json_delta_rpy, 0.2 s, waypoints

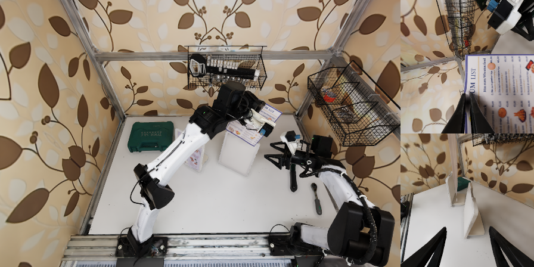R 317 -230 221, 51 81 -29, 82 -56 -12, 73. L 368 -150 436, 52 -81 -27, -4 30 -95, 8. Camera -125 62 885, 63 0 -77, -1 -100 -1

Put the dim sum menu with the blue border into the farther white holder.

{"right": {"position": {"x": 19.3, "y": 9.2, "z": 21.4}, "rotation": {"roll": 0.7, "pitch": -7.6, "yaw": 1.8}}, "left": {"position": {"x": 8.0, "y": -5.6, "z": 3.5}, "rotation": {"roll": -1.3, "pitch": -0.7, "yaw": 0.6}, "grip": 0.00}}
